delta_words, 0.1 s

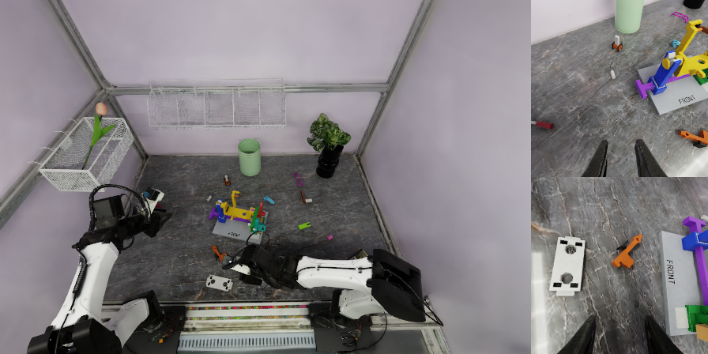R -79 788 261, -60 71 36, 20 -30 93, 48. L -346 692 399, 41 61 68, 85 1 -52, 23. Camera 878, 0 77 63, 100 0 0

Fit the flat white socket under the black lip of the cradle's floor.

R left 18 down 22 near 28 tipnear 10 open 1 L tipaway 0 open 1
